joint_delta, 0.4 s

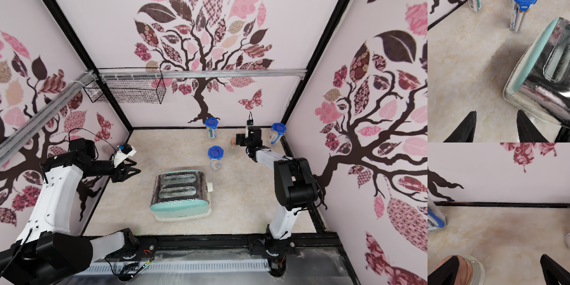R joints 7 107 65 13 5 2, 530 -257 151, 88 1 -47, 1 -100 1, 91. L joints 20 74 72 -73 42 67, 269 282 245, 42 -56 -72, -80 -60 0, 47. Camera -58 -58 796, 64 0 -77, -2 -100 -1

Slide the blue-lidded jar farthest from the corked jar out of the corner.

R432477442562538517501 L522506516478517508499
